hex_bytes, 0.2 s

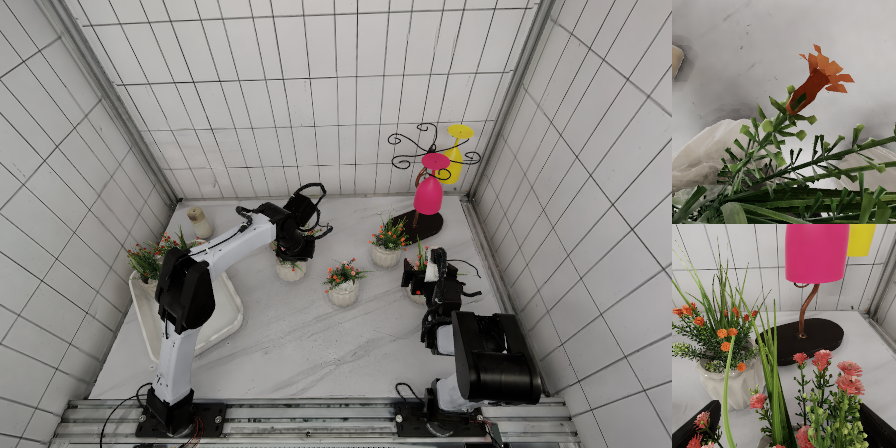R 219 746 492, -5 19 98, 100 5 4, 93. L -125 770 533, 13 97 21, 99 -11 -13, 13. Camera 862, -3 76 65, 100 4 0

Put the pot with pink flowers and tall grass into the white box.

8008008008008008000008047FD803800800800FFF
